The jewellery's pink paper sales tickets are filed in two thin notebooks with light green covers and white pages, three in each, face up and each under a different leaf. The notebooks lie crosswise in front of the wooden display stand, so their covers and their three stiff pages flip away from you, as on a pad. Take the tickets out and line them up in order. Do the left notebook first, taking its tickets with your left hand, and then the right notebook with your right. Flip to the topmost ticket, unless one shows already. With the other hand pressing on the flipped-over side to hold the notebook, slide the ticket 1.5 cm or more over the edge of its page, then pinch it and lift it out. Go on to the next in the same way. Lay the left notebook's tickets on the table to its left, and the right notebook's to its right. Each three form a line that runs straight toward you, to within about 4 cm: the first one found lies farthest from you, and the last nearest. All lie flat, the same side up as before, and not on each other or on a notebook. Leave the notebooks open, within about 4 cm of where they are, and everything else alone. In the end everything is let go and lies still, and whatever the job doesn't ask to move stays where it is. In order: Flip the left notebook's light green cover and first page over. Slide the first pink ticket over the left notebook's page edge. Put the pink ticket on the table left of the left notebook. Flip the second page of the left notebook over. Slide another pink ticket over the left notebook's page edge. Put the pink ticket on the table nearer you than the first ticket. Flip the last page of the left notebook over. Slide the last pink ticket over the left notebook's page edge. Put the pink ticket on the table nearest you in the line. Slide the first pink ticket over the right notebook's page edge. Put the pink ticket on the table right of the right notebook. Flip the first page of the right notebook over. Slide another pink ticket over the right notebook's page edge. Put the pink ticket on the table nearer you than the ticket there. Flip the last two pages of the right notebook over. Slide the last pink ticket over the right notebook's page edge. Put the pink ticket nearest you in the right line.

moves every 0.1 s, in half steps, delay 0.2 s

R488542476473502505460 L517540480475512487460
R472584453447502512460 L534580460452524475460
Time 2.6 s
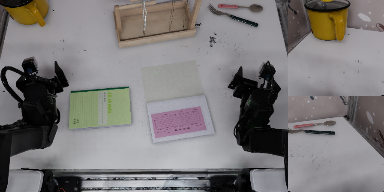C570 R588691338533525591594501466090 L411686344472522593596502529090

R431566441439496518460 L543568436444536456479
R402538439442490524460 L544548420442542445500
R375502447447484527460 L542520411446544438500
R368492448448484529476 L550504414448548434500
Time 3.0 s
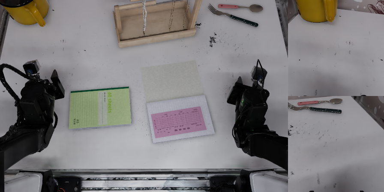C570 R580697333526543586596500471034 L415692339485539591598495519051

R362504445443482528494 L555508410448550434500
R363512439440482528500 L557512403448552434500
R361516437440480528500 L556518396449554435500
R354520438441478530500 L553516393454554437500
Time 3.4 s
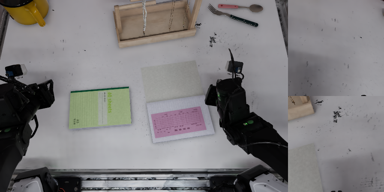C570 R554691329504561579598512487000 L415690329512557582595470507051

R352524435441476530500 L552518395456554440500
R349522435442476531500 L549518394460552442500
R349524435444476530500 L541518404463548442500
R347524434444474530500 L533516413466542445500
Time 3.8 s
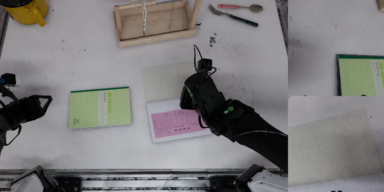C570 R526692320480580556597525499000 L418696314546568557582443501051

R357526438450476528500 L528510431474532451500
R367524443453478525500 L524504442479526457500
R391518454462482520500 L521494460487516466500
R408512463468484515500 L516490476491510474500
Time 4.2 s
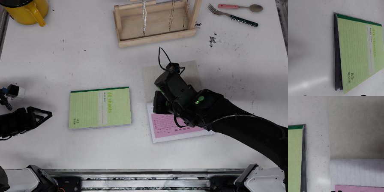C570 R506696313464587533593537504000 L419702304567564538569427503051

R435506474479490510500 L514484485496506483500
R455504481485494505500 L512482490498502486500
R475502487491496502500 L512482492498500489500
R486500493493498501500 L512484492497500487500
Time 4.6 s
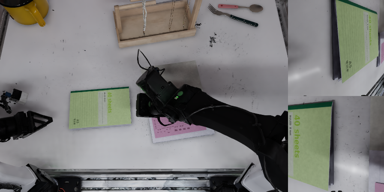C570 R493699309456588518590544505000 L420703301574560531563422502051

R492498497 L512484492497500487500
R493498498 L512484492495500488500
R493498498 L510484496496498490500
R496500498 L509488498498498491500
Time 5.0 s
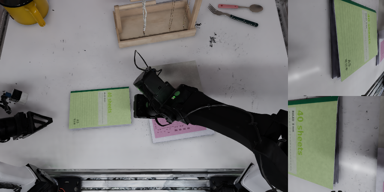C570 R491699308455588516589545505000 L420703300575559530561421502051

L504492499498498494500
L503496500
hold
hold
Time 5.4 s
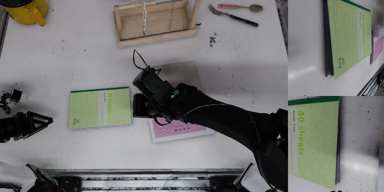C570 R491699308455588515589544505000 L421701300577557530558419503051

hold
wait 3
L502508506506500495500
L503514513511500488500
L506524513510500484500
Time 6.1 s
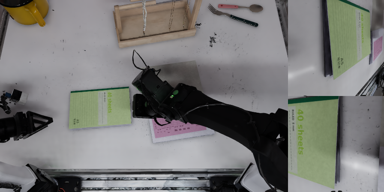C570 R491699307456588514590544504000 L421701300577556530558419503051

L506530513508500482500
L504532510509500489500
L501534507508500493500
L500532506508500501500
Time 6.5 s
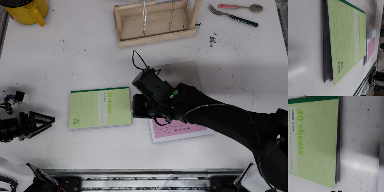C570 R491699307456588514590544504000 L423705301583547530548412504051

L500530503507500502500
L503526497
L506524495503500500500
L505516493
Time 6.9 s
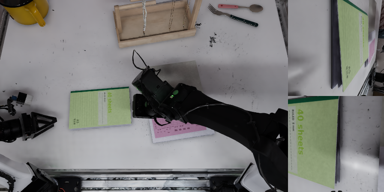C570 R491699307456588514590544504000 L423709302583545531547412503051

L503512495
L503510495
L503510495
L502510493
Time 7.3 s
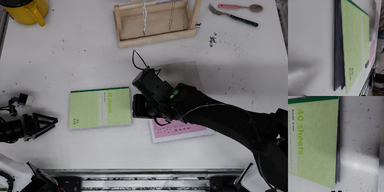C570 R491699307456588514590544504000 L423710302584544532546411504050

L502510493
L502510493
L500510494
L500510494
L500510494498504504500
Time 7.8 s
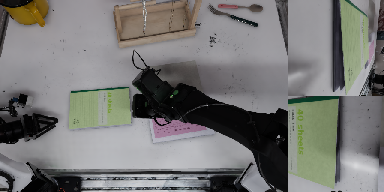C570 R491699307456588514590544504000 L423710302584543533545411503050

L500510494498504504500
R491510508504502505500 L504504507497492503500
R483520514508502509500 L508496522494480500500
R488546510507502508500 L520488520495478504500
R502570499 L527480516499482508500
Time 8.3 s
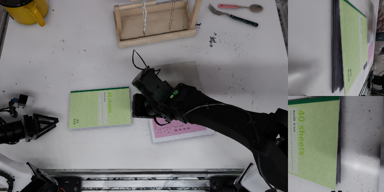C570 R489699309454587516589546505000 L424710302583542537543410506050

R511576491497502497500 L532478509502494506500
R511568491 L532478509503502500500
R506550498 L529482509502506496500
R507542496502500499500 L526482506500506494500
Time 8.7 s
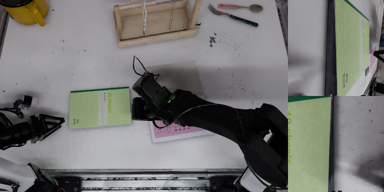C570 R489709308454587515589546504000 L429709302580547538549413507050

R515538495 L517480507503502495500
R523536493499500496500 L508480509503498495500
R523530493 L505480509503496495500
R520522496 L505478509503496495500
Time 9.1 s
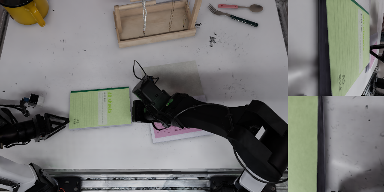C570 R489714308453587516588546505000 L432710302581547534549413505050

R516516497 L505478509503496495500
R517516496 L505478509503496495500
R519518497 L504482507503496495500
R519518497 L504488505
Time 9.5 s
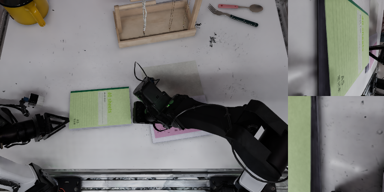C570 R490715307453587516588546505000 L432709303581547534549413505050

R517516496 L503494500
R516516491496500493500 L502496499
R518516493496500493500
R519516491496500493500
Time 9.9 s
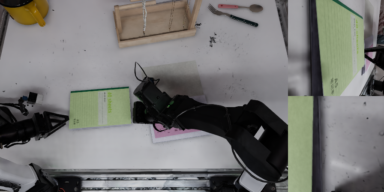C570 R489715308452586516588547505000 L433707303582545536546412504050

R516516491496500493500
R516516491496502493500
R516516491496502493500
R516516491496502493500
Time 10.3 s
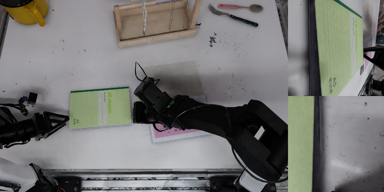C570 R489715308452586516588548506000 L433707303582545536546411505050

R508516491495502491500
R499516490495502491500
R491516489495502491500 L504500499500504500500
R483516493495502491500 L511500498500508500500
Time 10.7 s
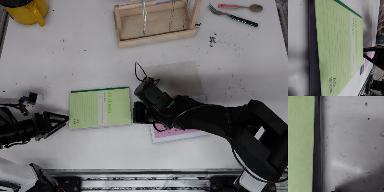C570 R489715308452586516588548506000 L433707303582545536546411505050

R485516492495502491500 L516502497501510502500
R492516488495502491500 L516502497501512502500
R501516489493504492500 L516502497501510502500
R502516487493504492500 L516502497501510502500
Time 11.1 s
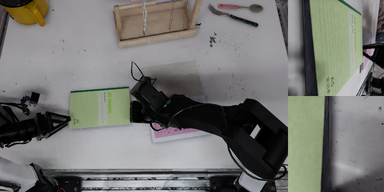C570 R487715308452586517588548506000 L435707303583544533546411504050

R502516487493502492500 L516502497501512502500
R502516487495502491500 L516502497501512502500
R502516487495502491500 L516496500501510502500
R502516487495502491500 L513492502501508502500
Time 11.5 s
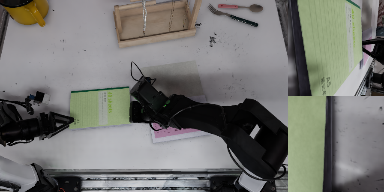C570 R487715308452586517588548506000 L438707302585544528546411501050

R502516487493502492500 L511484506
R502516487493502492500 L505478512
R512504490493502492500 L503462521
R523492490493502492500 L504450526
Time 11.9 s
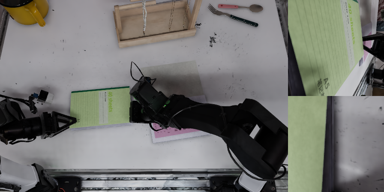C570 R487715308452586517588548506000 L440706302586545526547412498050

R540472492493500492500 L504452526
R553448494495500494500 L504458520
R551444495 L504476510493496495500
R531438499 L502486506495498497500
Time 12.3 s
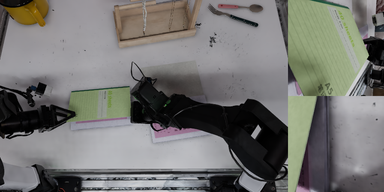C570 R491714307456589514590544504000 L440699306585546526548412496050

R508450501502496506500 L501492504
R499464498502496506500 L501494507
R493470498502496506500 L499496508
R491468502504498507500 L499496508
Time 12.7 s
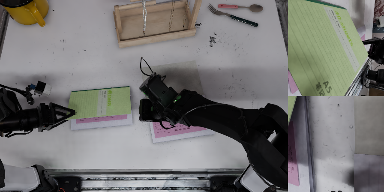C570 R496711307458590514591542503000 L440697305585545525547412499050

R490468504504498507500 L498496507
R488468505505500509500 L501498504
R487468506505500509500
R490476506504500507500
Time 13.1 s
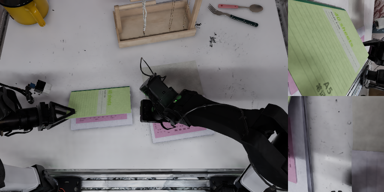C570 R497710307458590513591542504000 L440697306585545526547412499050

R491486505
R493492504
R494494505
R494494505
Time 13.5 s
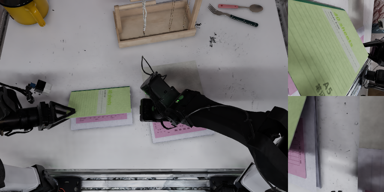C570 R496707307456589514590544505000 L441697306586545525547412500050

R494496505
R495498504
hold
hold
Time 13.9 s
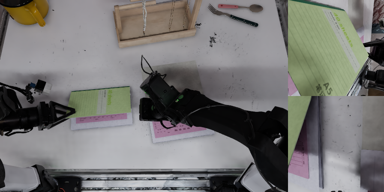C570 R495707307455588514589544505000 L440697306586545526547412499050

hold
R497486508496494511540 L496492517488490505500
R492470515493488522540 L495482534479478510500
R496448548493488535536 L500452558488482513500
R499430575495488544512 L503428577499488517500
